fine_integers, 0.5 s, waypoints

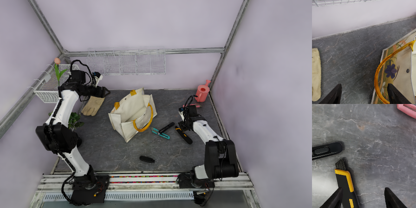R 331 -281 79, 45 4 -89, 35 -93 14, 63. L 480 258 268, 59 -41 -70, -41 -90 18, 69. Camera -124 -86 878, 63 1 -78, -1 -100 -2
33116,-28122,7924,29448,5851,7198,6262,48035,25823,26811,25909,-4578,10073,6861

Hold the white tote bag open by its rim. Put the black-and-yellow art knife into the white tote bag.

30277,-26839,8111,29944,8012,3146,6211,46744,20179,27447,24582,-6588,6728,6741
